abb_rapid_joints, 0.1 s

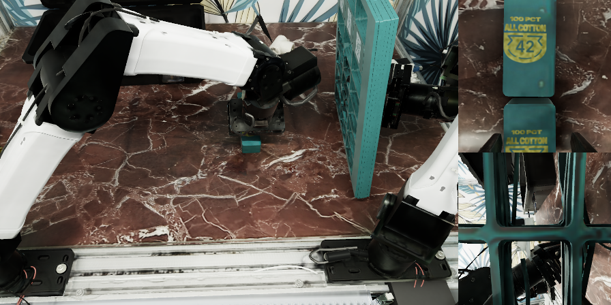R joints -34 107 55 -79 -77 -42, 277 -293 137, 42 89 -17, -10 -14 -98, 50. L joints -63 135 108 -50 -23 -61, 288 -111 31, 43 0 -90, 2 -100 1, 59. Camera -201 -38 563, 62 -3 -78, -4 -100 1
T_ROB_R: MoveAbsJ [-34.1,106.5,54.7,-79.0,-77.2,-41.5], vmax, fine, tool0;
T_ROB_R: g_MoveTo 49.9;
T_ROB_L: MoveAbsJ [-63.3,135.0,108.2,-50.2,-23.4,-61.5], vmax, fine, tool0;
T_ROB_L: g_MoveTo 59.1;

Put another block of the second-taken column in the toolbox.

T_ROB_R: MoveAbsJ [-34.4,106.1,55.2,-76.9,-70.8,-46.3], vmax, fine, tool0;
T_ROB_R: g_MoveTo 7.2;
T_ROB_L: MoveAbsJ [-63.3,136.0,107.2,-49.5,-23.4,-60.5], vmax, fine, tool0;
T_ROB_L: g_MoveTo 25.4;
